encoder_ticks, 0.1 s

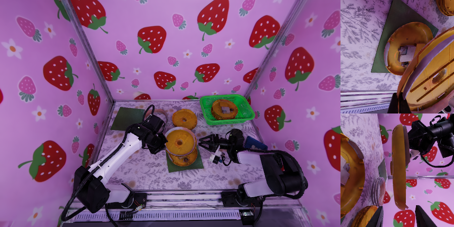R joints 10 85 23 50 -74 -98, 257 -103 168, 13 99 -6, 5 5 100, 41. L joints -33 77 68 -60 15 -65, 225 107 174, 14 -41 -90, 46 -78 43, 2. Camera -118 77 874, 64 -1 -77, -1 -100 0
2162,3010,2310,2614,1207,930,41,1677,2928,2826,1361,2220,1306,2

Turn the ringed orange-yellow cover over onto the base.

2159,3012,2298,2661,1189,940,42,1677,2928,2826,1361,2220,1306,0
